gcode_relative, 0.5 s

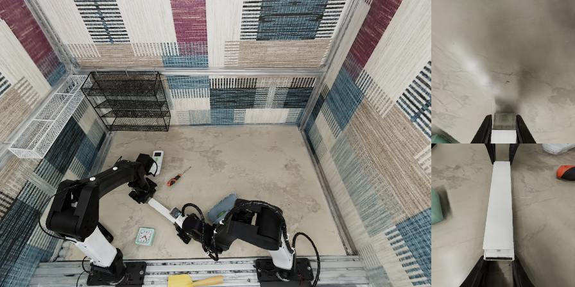R 179 100 13, 48 69 -54, 82 -57 0, 28. L 280 242 33, -2 0 -100, 81 -58 -2, 27. Camera -114 -61 890, 64 0 -77, -2 -100 -1

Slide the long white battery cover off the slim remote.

T1 G91 G1 X0.0 Y0.0 Z0.0 A0.0 B0.0 C0.0 S10.4
T2 G91 G1 X-0.2 Y0.3 Z-0.3 A0.0 B0.0 C0.0 S16.7
